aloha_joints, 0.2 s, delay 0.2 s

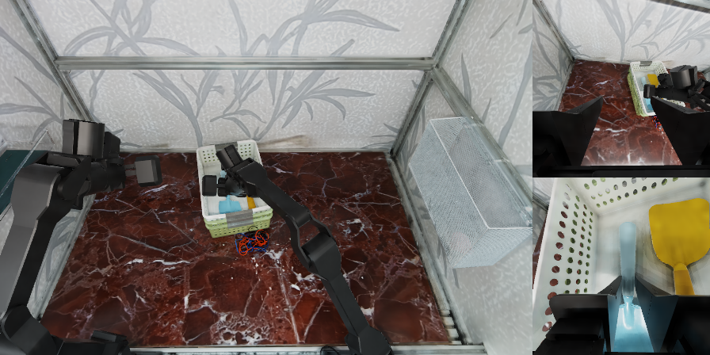R joints 37 141 130 -45 -2 31, 485 68 89, 44 36 -82, 18 -93 -31, 15. L joints -12 79 105 -69 -4 -14, 336 247 357, 71 -8 -70, 2 -99 13, 71. Camera -122 -55 887, 64 0 -77, -1 -100 0
[-0.203, 1.387, 1.825, -1.210, -0.068, -0.246, 0.82, 0.644, 2.456, 2.266, -0.781, -0.026, 0.547, 0.17]

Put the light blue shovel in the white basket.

[-0.203, 1.387, 1.825, -1.210, -0.068, -0.246, 0.82, 0.643, 2.465, 2.274, -0.786, -0.027, 0.538, 0.00]
